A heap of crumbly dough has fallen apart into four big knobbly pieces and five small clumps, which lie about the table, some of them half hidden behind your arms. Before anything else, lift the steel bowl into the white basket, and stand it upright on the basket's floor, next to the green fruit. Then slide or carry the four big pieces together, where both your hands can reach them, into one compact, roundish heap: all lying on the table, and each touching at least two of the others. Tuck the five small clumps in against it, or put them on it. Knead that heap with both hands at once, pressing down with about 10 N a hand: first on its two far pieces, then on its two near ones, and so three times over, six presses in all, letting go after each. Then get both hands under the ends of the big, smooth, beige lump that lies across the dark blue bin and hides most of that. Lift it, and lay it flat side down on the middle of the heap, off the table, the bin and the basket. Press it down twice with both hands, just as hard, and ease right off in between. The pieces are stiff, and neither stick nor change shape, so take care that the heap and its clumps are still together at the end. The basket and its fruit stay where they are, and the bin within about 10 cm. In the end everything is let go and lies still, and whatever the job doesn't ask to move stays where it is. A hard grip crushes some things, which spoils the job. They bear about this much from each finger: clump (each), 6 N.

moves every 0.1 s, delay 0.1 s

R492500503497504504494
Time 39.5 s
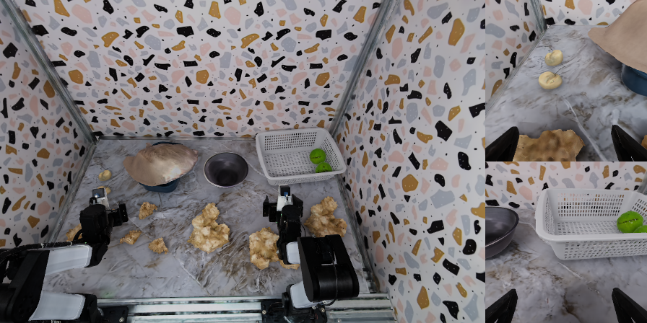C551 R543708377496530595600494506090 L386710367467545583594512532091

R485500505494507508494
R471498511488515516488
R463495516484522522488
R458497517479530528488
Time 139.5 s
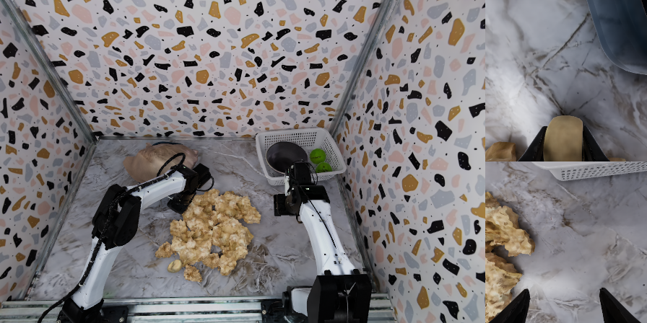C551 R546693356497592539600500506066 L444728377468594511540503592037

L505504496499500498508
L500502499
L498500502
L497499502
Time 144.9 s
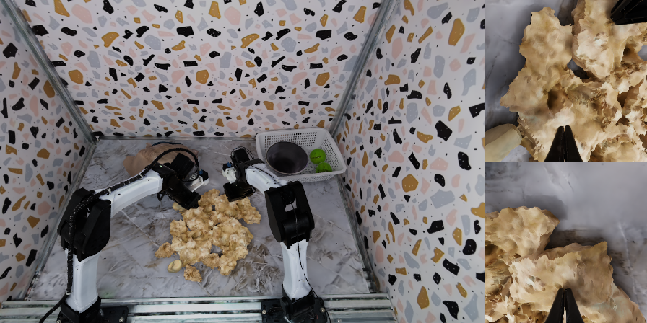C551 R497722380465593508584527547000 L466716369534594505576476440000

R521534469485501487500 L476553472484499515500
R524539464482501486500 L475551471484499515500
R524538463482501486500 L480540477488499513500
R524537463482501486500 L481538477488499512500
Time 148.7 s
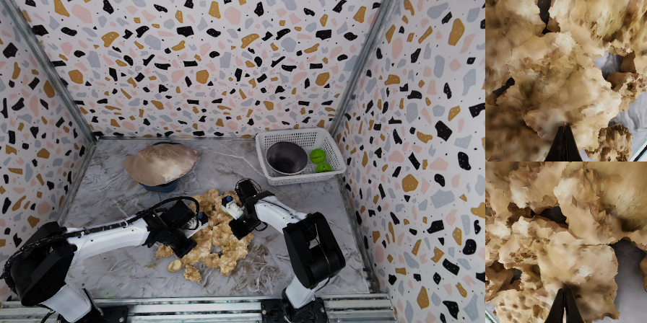C551 R502720346462592501568528567000 L468718334531594513567487427000

R492481508506499505500 L514483511506500493500
R495486504504499504500 L511488508504500494500
R496487503503499504500 L510489507504500495500
R496487504503499503500 L510489507503500495500
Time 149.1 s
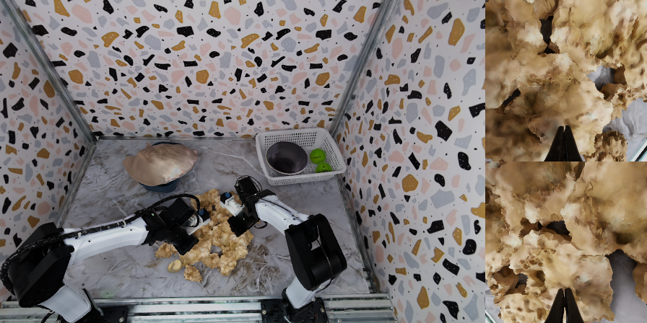C551 R501719347460591503568528568000 L469717335534593515567487427000

R497488504503499503500 L508490506503500496500
R498492503 L507491504502500496500
R500497500 L504495502
L502498500
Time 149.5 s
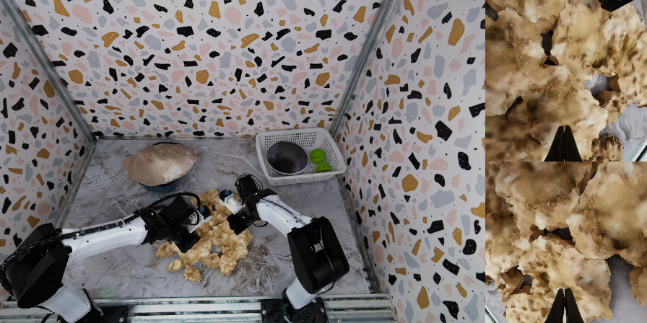C551 R500716348457590505566528570000 L471714337537591517566487426000

hold
hold
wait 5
R499492513499504499500 L497492513498499501500
R498483527499507499500 L496483526496497501500
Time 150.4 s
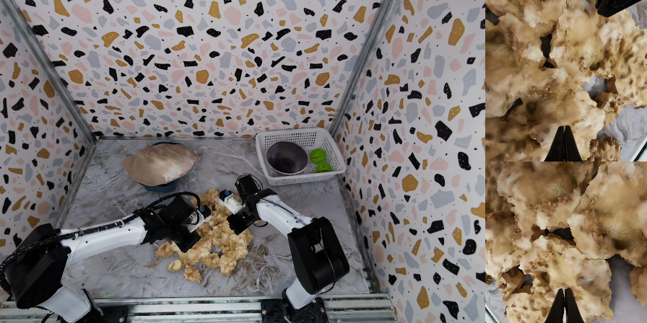C551 R500715348457590505566528570000 L472713337538591517566486427000

R492483561498514499500 L492485558492494501500
R492493586497521498500 L485498578487492502500
R494515585494522496500 L481522574484493504500
R498530571493521495500 L481538557482495505500
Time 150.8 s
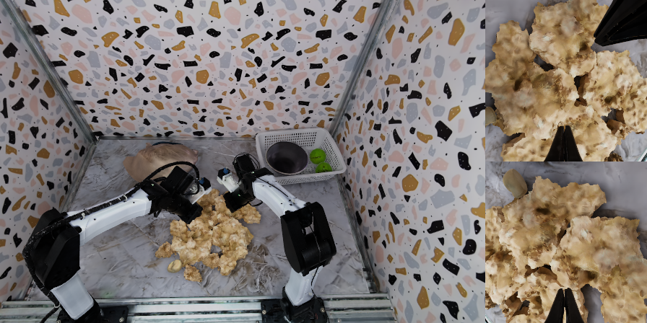C551 R495709373456589513574528561000 L470705366540590519575481437000

R506538533491515493500 L484544516483500507500
R512539507490511491500 L486544490484502509500
R516537489488507490500 L486540474485503509500
R517536483488505490500 L486538473486503509500
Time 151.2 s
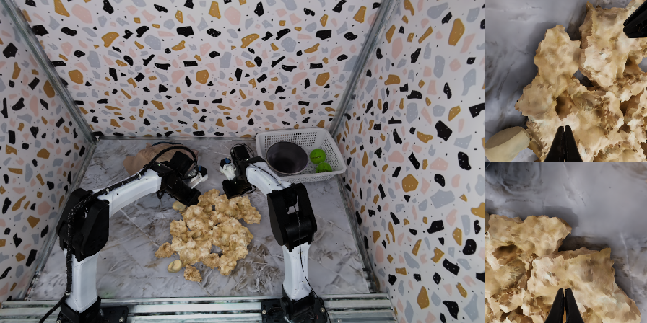C551 R496716381462592511581528551000 L466714373535593510578477442000

R519542477485504488500 L483544470485503511500
R521545473484504487500 L480549468484503513500
R521543473485504487500 L478548468484502514500
R522542472485503487500 L477544470485502514500
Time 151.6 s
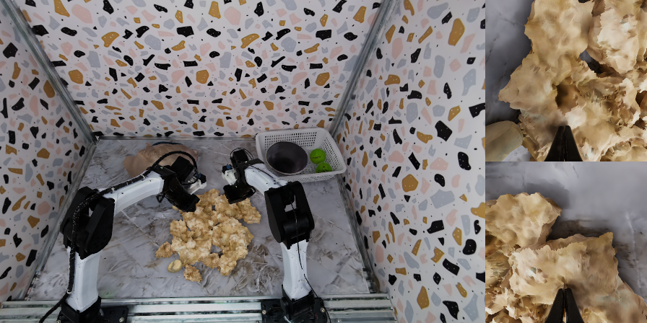C551 R498722378467594505583527549000 L464721369530595503579477443000

R521540473485503487500 L479540472486502513500
R521539473485503488500 L480539471486502512500
R521539473485503488500 L480538471486502512500
R521539474485503488500 L480538471486502512500
R514529481489503491500 L487527478490502508500
R507519489493502495500 L494517485493503504500
R502507498498502498500 L499504492497503501500
R498496508503503502500 L505493499501502497500
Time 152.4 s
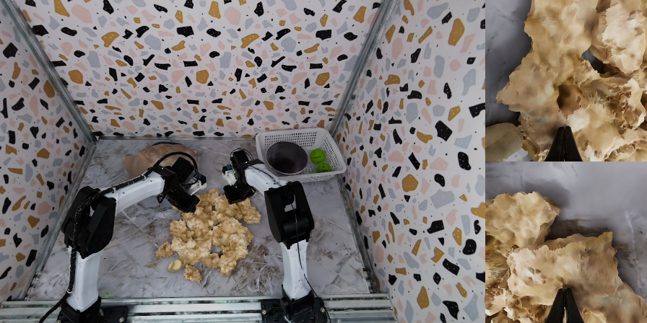C551 R498722378467594505583527548000 L464721369530595503579477443000

R495485514506502504500 L508483505504502495500
R491475520510502507500 L512473510507502492500
R492467505510499507500 L513465495508504492500
R496462488508496506500 L514457482510505493500
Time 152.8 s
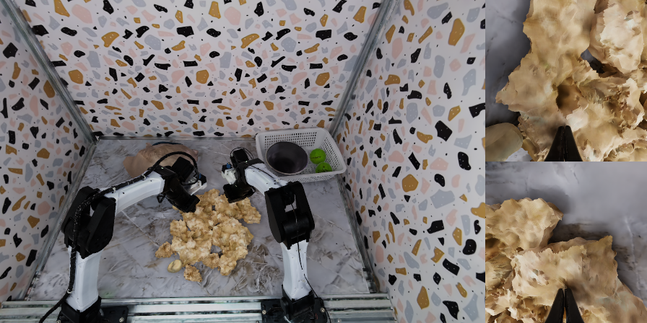C551 R497719379464593508582528550000 L464720369531595503578476442000

R504470450506489504500 L516460448514509494500
R510486418503482502500 L518470422516511495500
R510509410501480501500 L516491421515510497500
R505520423502480502500 L516505439515507496500
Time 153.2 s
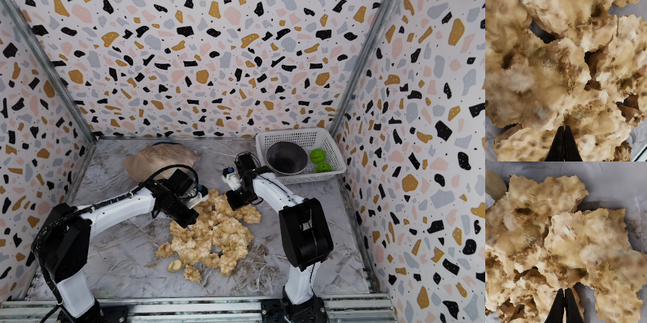C551 R500711358460591507574528561000 L468713343534594507568481429000

R507528454500488498500 L505516472510501500500
R512532474497494494500 L492522490504497504500
R513529489496498492500 L488517501501495506500
R515529491495499490500 L486517500499496507500
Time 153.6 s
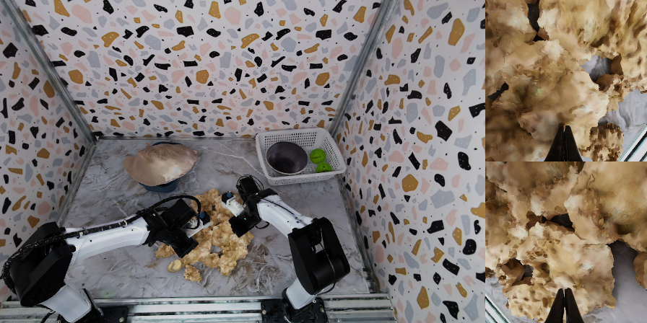C551 R503718345461592500568529567000 L468719332531595510566486426000

R517530489494500488500 L482522494496497509500
R519529487494500488500 L478525490494498511500
R519526485494500488500 L473527485492498513500
R521527482492500487500 L468531481491498515500
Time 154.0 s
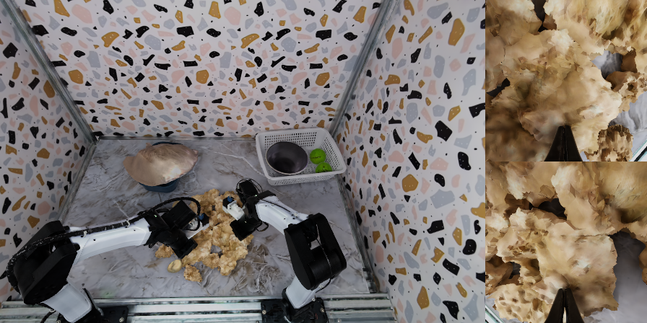C551 R505722344465594498570527566000 L467721332528595509567487427000

R520525483493500488500 L469530481491498515500
R520524484493501488500 L469529481491498515500
R520523484493501488500 L469529481491498515500
R520523484493501488500 L469529481491498515500
R513516490496500492500 L479520489495498510500
R506509497498500496500 L488511497498498505500
R500501502501500499500 L496502502501498501500
R494493507503500503500 L505492508504499496500
R487483512506499507500 L511482512506499492500
R482473518509499511500 L519472518509499488500
R482474517509499510500 L518473518509499489500
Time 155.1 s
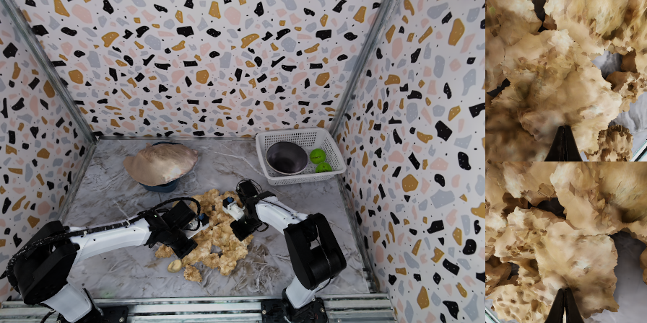C551 R505722344465594498569527567000 L468720333530595510567487427000

R483476516508499510500 L516476516508499490500
R487482513507499507500 L512480512506499493500
R489486510505499506500 L509483509504499494500
R490487510505499505500 L508484509504499494500
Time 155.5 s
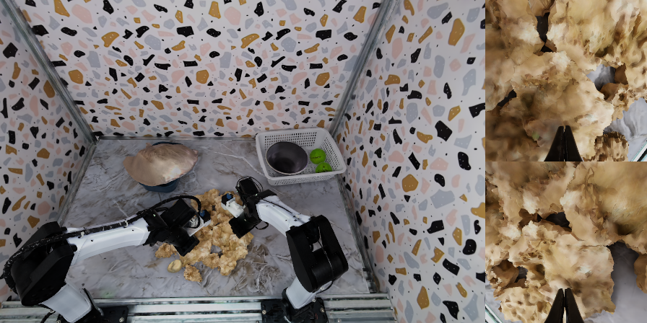C551 R503719346462592501568528568000 L470718335533593514566487426000

R490487510505499505500 L508484508504499494500
R491488509505500505500 L507486507504499495500
R494492506503500504500 L505490506502499496500
R497496502 L502495503
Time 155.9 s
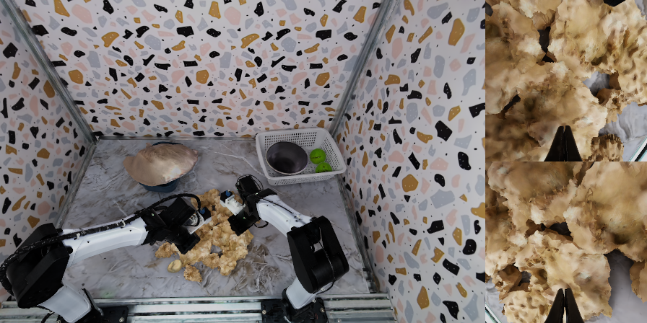C551 R501716348458590505567528569000 L471714336537591517566487426000

L500500501
L499502499
L499502499
L499502499
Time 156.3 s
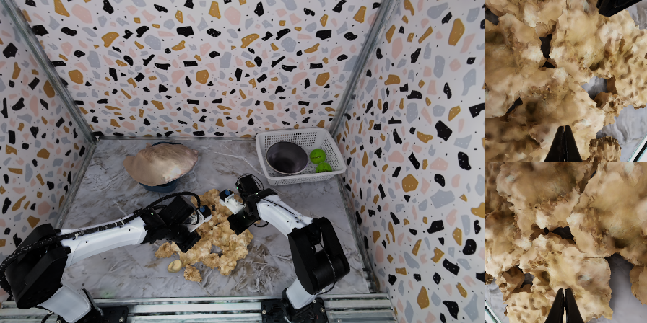C551 R500716348457590505566528569000 L472714337538591517566486427000

L499502499
L499502499
L499502499
L499502499
L499502499
L499502499
R499492514500503499500 L497493513498499501500
R497483528499506499500 L495484526496497501500
R493484561498513498500 L492484558492494501500
R493495582496520497500 L490492579488493501500
R497517579493521495500 L487515575485494503500
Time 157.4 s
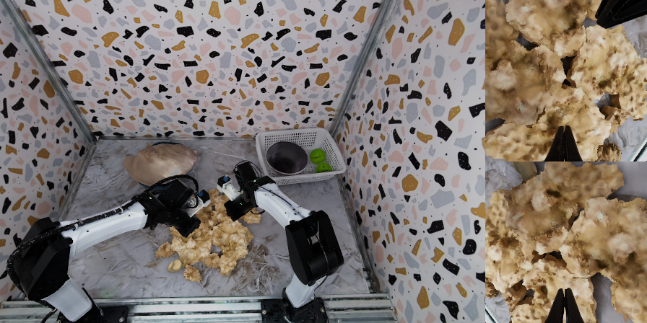C551 R495708366455588512571528565000 L471706356540590519573482434000

R501531566492520494500 L486532557484496503500
R509539528490514492500 L487540516484501506500
R515540503489509490500 L489540491485503508500
R518538484487505489500 L491535476486504509500
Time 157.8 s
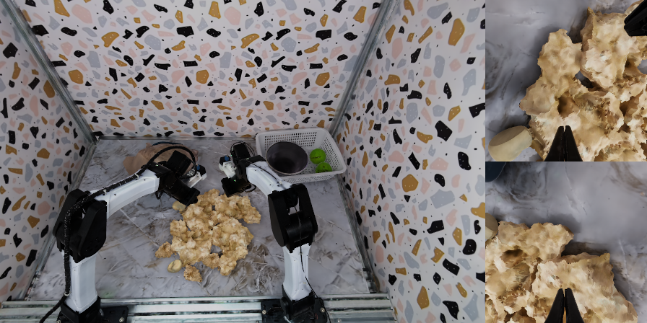C551 R495715382460591513581528552000 L465715373535593511578477442000

R519538478486504489500 L491532475487504509500
R521543472484503487500 L489536473487503510500
R523546468483502486500 L486541471486503512500
R524544468483502486500 L483542470486503513500
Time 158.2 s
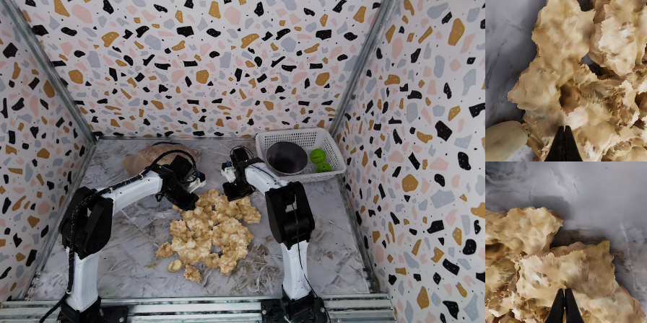C551 R498722379466594506584527547000 L463720369531595504579476444000

R524542468484501486500 L481542469485503514500
R523540470485501487500 L481541469486503514500
R522539470485501488500 L482539469486503513500
R522538470485501488500 L482539469486503513500
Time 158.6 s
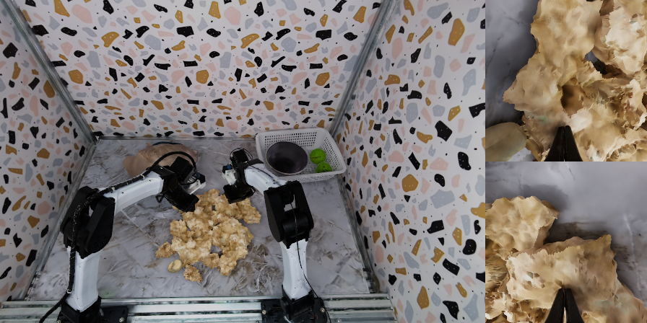C551 R498723378467594505584527547000 L463721370531595503579477444000

R522537470485501488500 L482539469485503513500
R515527478489501491500 L489528476489503509500
R509517486493501495500 L496517483493503505500
R504504495498501498500 L501506490496503502500
R499493504503501502500 L506495497500503498500
R495482511506500504500 L510485502504504496500
R491472516510500507500 L514475507506504493500
R493464502510497507500 L515467493508505494500
R495455488510494507500 L515461478509506495500
R500459452509487507500 L516467443512510497500
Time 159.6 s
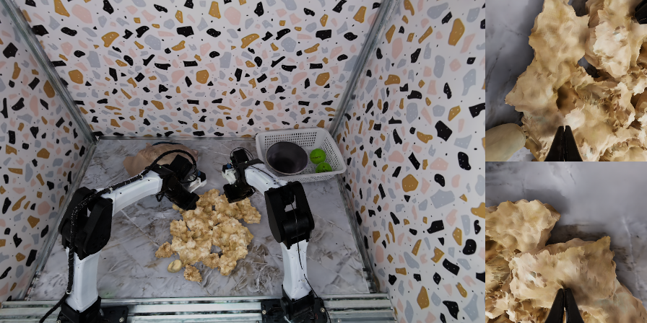C551 R498719378465593508583527548000 L466715369535593508577476441000

R505470422507480506500 L516481415513512499500
R505491415505478505500 L513503414512511501500
R500505428506478506500 L512516432512508501500
R503516458503485502500 L501525465507502504500
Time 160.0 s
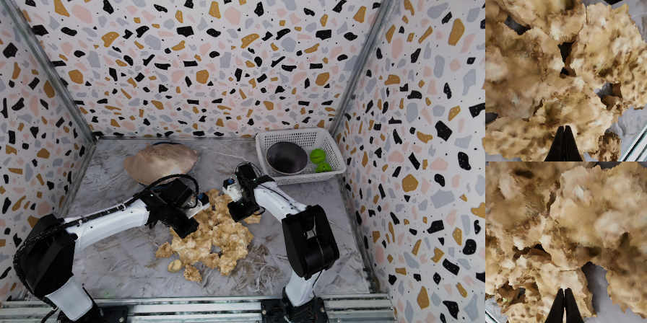C551 R502715351462592503573528562000 L471711338538592510565481426000

R507521477500491497500 L488531485501498508500
R507517492500495495500 L483527495498496510500
R509517494499497494500 L482527494497497511500
R511518491498498493500 L478531489494498513500
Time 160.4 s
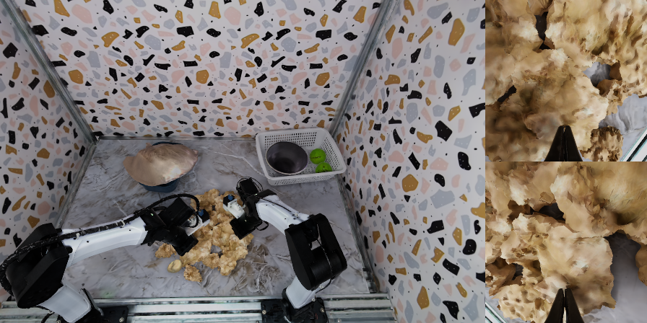C551 R505722344466594498571528565000 L468718333533594512567486427000

R513519489497498492500 L474533485492499515500
R516521485495498490500 L472532482491499515500
R520524482493498488500 L468533478490499517500
R519523483493498488500 L469531479490499516500
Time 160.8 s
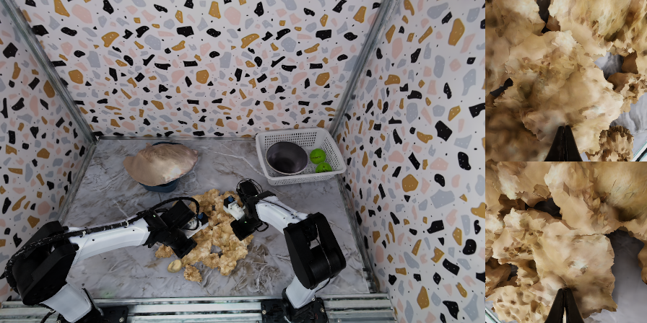C551 R505722344466594498571527565000 L467721333530595510568487427000

R519523483494498489500 L470530480490499516500
R519523483494498489500 L470530480490499516500
R519523483494498489500 L470530479490499516500
R512516490497498492500 L479521487494499511500
R505508496499498496500 L489512495497499506500
R499501501502498500500 L497503500500500502500
R494493505504497503500 L505493506503500498500
R487483510507497507500 L512483510505500494500
R481473517510496511500 L519473516509501490500
R481474516510497510500 L518475515508500491500
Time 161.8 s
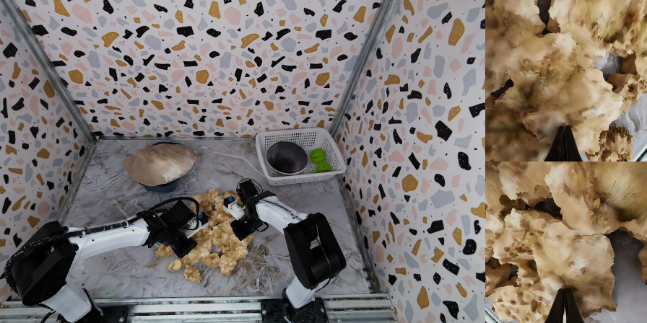C551 R505722344465594498571528565000 L468719334532594512567487427000

R483476515509497509500 L514480511506500493500
R487480511508497507500 L508489506503500496500
R489484508506497506500 L504495503
R490485508506497506500 L504495502
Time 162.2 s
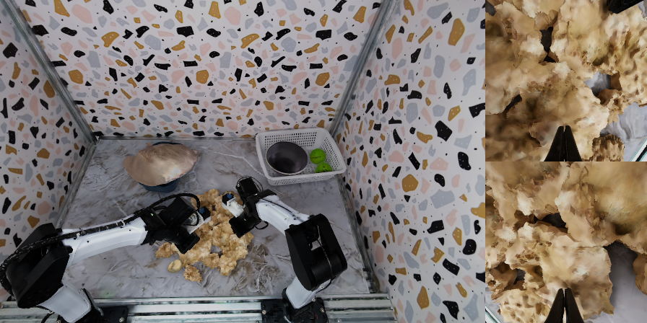C551 R503720346462592501570528566000 L471716336537592516567486427000

R490484508506497506500 L503495502
R491486508506498505500 L503496502
R494490506504498503500 L502496502
R497496502 L502497501
